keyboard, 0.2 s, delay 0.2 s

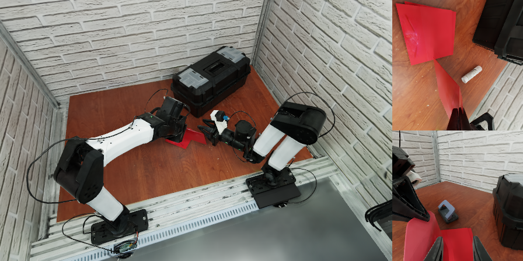R 27 716 565, -84 1 54, 54 0 84, 32. L -54 716 548, 32 77 55, 28 -63 72, 1. Camera 877, 0 80 60, 100 0 0

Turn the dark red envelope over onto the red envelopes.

R> d1 w1 L> a5 r5 w4 i2 x1
